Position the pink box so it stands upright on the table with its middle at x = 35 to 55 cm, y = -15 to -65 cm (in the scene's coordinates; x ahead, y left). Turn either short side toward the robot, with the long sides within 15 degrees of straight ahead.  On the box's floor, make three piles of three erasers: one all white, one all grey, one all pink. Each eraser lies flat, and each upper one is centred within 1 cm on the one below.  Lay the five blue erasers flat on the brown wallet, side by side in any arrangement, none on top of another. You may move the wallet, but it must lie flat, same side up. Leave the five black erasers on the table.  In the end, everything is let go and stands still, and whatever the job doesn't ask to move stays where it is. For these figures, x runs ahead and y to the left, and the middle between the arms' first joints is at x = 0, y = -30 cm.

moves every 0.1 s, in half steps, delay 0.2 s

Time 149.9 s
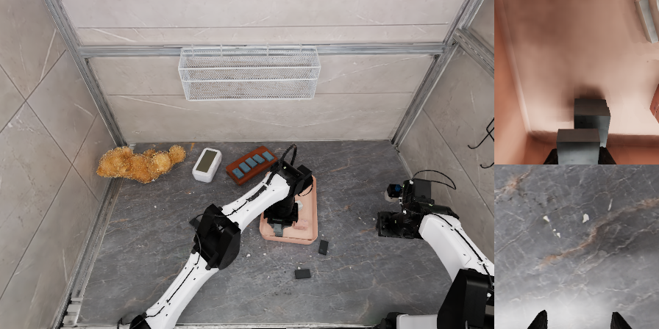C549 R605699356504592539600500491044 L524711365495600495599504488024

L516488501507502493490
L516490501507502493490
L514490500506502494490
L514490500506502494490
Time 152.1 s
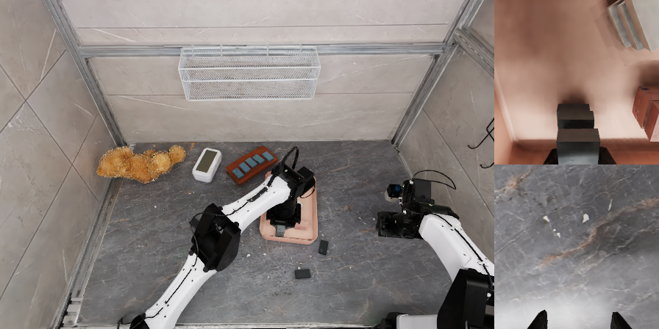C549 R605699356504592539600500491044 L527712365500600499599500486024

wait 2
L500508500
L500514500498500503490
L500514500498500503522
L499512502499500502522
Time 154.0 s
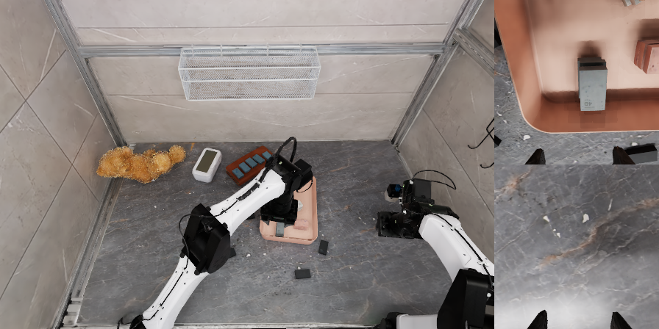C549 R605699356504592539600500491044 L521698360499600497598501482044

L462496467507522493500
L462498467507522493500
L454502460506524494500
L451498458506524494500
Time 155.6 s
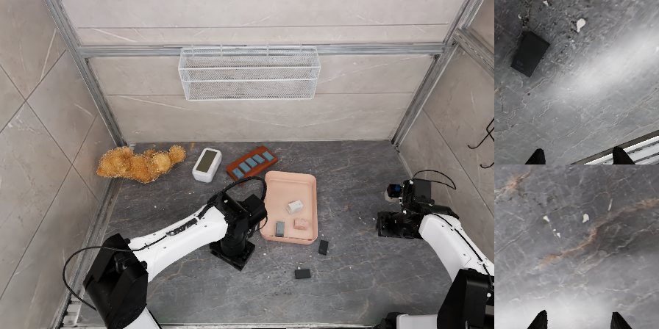C549 R605699356504592539600500491044 L490696329499600497585499447044

L490508496503504499500
L490510496503506499500
L493508500
L498506503
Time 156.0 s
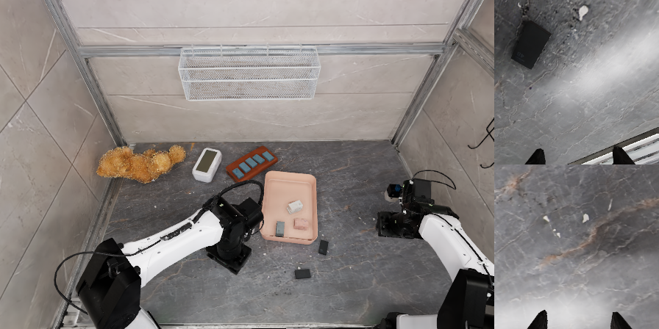C549 R605699356504592539600500491044 L488696327499600497584499445044

L500506507
L500506507
L500506507
L500506507
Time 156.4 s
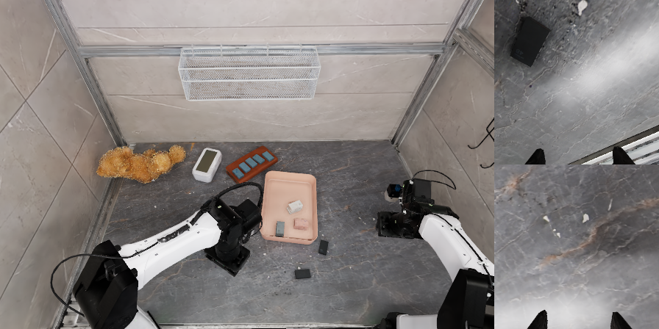C549 R605699356504592539600500491044 L487696327499600497583499444044

L499504506
L500504504
hold
hold
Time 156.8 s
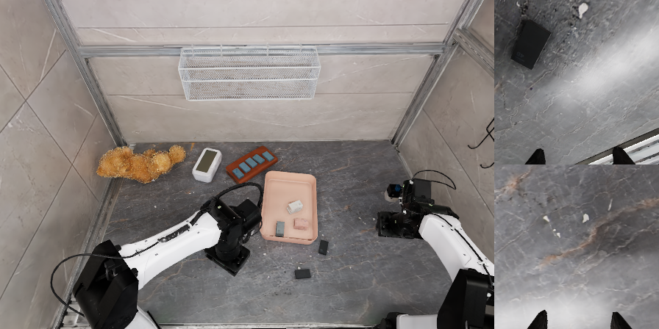C549 R605699356504592539600500491044 L487697328499600498583499444044

hold
hold
hold
hold
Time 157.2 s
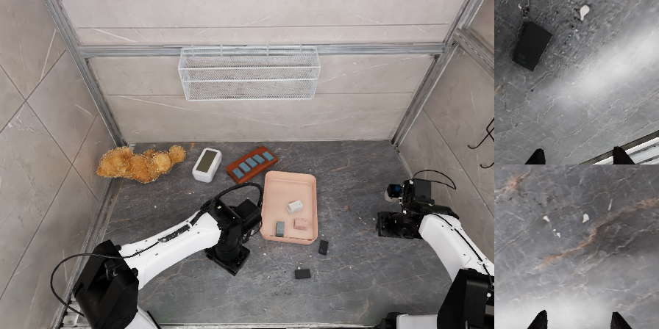C549 R605699356504592539600500491044 L487697328499600499583500444044

hold
hold
hold
hold
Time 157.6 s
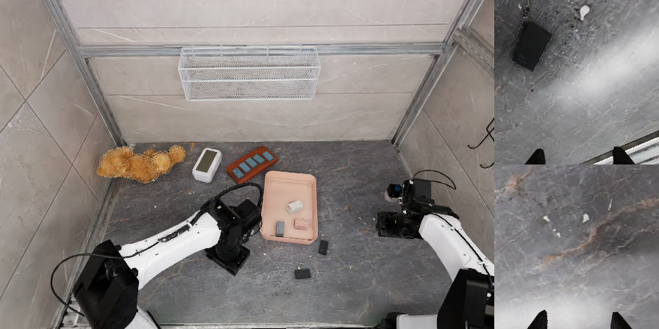C549 R605699356504592539600500491044 L487697328499600499583500444044

hold
hold
hold
hold
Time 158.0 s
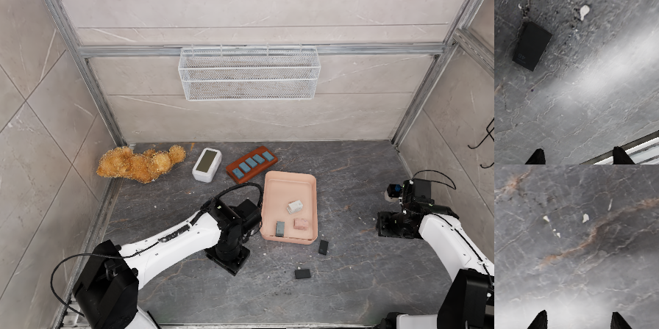C549 R605699356504592539600500491044 L487697328499600499583500444044

hold
hold
hold
hold
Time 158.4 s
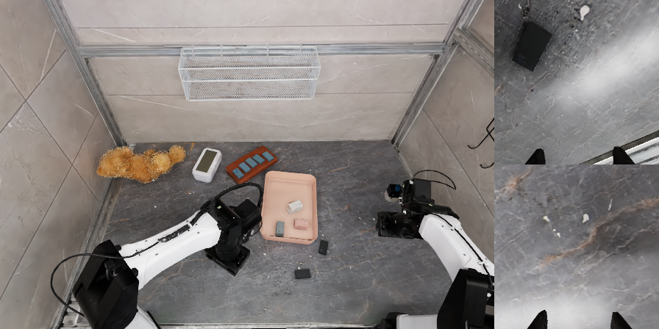C549 R605699356504592539600500491044 L487697328499600499583500444044

done
